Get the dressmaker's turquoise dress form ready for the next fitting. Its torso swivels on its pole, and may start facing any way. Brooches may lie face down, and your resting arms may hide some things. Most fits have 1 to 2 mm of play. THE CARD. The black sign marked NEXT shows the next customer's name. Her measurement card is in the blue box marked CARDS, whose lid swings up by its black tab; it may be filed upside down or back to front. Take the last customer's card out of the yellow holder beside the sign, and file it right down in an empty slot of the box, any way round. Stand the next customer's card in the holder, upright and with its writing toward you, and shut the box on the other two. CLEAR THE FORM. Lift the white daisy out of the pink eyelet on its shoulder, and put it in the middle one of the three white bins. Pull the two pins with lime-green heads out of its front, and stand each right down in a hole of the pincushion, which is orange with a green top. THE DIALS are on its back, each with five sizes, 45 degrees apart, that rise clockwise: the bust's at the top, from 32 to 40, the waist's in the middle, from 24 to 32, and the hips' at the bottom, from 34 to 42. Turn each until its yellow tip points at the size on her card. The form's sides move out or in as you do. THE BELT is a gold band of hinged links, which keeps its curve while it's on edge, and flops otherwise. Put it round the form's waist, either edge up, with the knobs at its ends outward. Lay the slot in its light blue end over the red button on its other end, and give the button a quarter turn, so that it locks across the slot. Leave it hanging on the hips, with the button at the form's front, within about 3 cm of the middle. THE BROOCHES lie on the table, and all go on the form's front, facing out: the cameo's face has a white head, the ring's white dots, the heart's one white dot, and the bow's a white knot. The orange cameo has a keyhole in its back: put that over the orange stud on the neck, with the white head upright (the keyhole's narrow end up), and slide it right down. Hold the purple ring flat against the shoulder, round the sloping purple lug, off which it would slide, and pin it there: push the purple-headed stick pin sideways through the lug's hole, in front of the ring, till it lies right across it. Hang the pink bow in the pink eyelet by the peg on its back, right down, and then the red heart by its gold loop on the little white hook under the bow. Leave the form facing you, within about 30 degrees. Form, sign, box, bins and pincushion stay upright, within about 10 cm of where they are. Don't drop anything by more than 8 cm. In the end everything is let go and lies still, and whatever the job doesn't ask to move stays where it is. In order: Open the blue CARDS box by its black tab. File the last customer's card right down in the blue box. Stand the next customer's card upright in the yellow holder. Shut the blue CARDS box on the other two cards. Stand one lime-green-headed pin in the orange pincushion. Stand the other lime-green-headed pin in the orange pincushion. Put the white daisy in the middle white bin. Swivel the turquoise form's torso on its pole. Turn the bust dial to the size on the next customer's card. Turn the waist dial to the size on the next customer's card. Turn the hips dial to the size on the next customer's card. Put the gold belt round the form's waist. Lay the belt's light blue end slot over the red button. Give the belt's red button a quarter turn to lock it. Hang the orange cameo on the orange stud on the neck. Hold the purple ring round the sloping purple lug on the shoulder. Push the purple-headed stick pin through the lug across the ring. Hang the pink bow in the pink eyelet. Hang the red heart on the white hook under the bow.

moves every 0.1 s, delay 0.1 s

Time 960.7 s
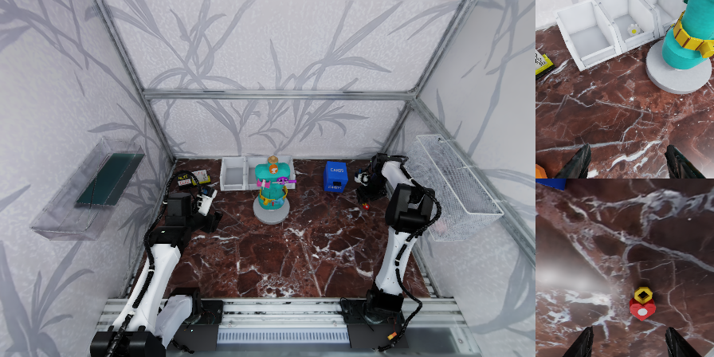C551 R615714391500600500596500528056 L453679356533565569590500457056

R499498498
R499498498
R499498499
R500498499
hold
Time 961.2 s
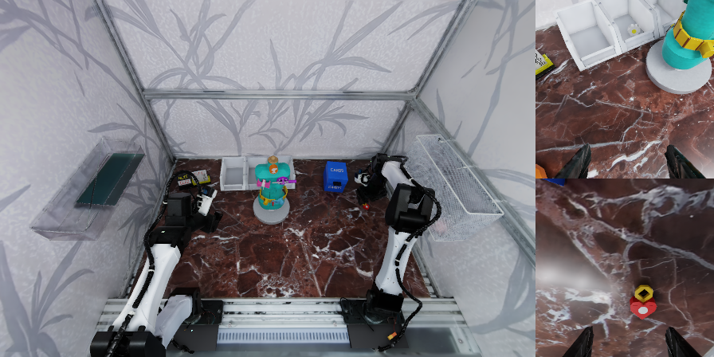C551 R615714390500600499596500528056 L453679356533565569590500457056

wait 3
R499498500
R500498501
R500497501
R500497501
R500497501
R500497501
R500497501
R507503502501501500494
R513508503501501500494
R514510504
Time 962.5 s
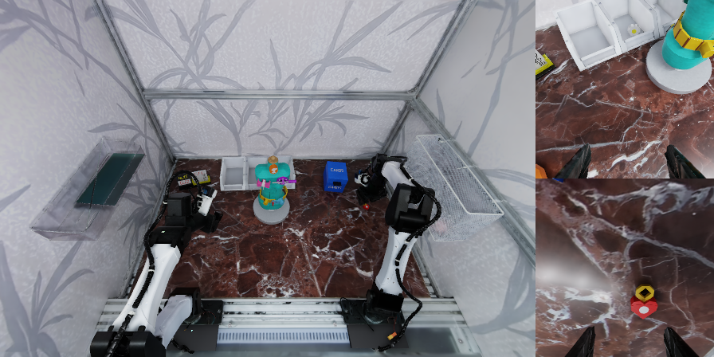C551 R615715390500600499596500528050 L453679356533565569590500457056

R512515503
R507519503
R503522503
R502521502
R502521502
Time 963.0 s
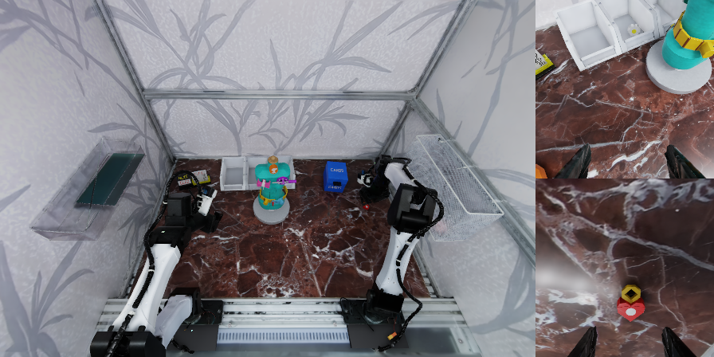C551 R618716390500600501596499527050 L453679356533565569590500457056

R502523501
R502525501
R502526500
R502525500497500500500
R502523499496500501500
